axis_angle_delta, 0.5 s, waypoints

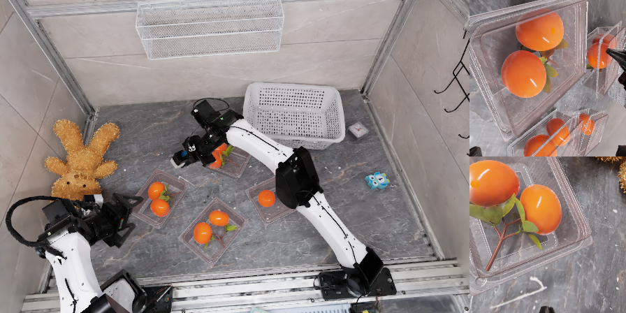R 378 164 103, -17 71 -68, 78 52 35, 0. L 207 295 137, 58 -51 -64, 48 -42 77, 88. Camera -126 24 889, 55 -2 -83, -7 -100 -2

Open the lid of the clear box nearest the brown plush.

right position: -0.1 0.2 -1.0; rotation: 0.68 -0.73 -0.05 0.7
left position: 0.0 -1.3 -1.6; rotation: 0.71 0.70 0.09 0.5; gripper: 8.8
